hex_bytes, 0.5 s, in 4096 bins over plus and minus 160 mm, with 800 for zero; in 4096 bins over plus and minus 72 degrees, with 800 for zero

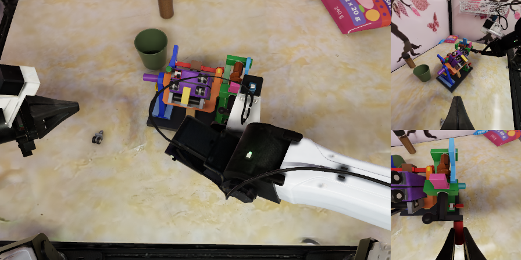R 79 551 246, 14 71 69, 98 0 -21, 14. L -216 479 254, 85 30 44, 46 0 -89, 0. Camera 712, -1 91 41, 100 1 0

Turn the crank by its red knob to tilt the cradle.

80480F800800800800E1C800800800800800800FFF
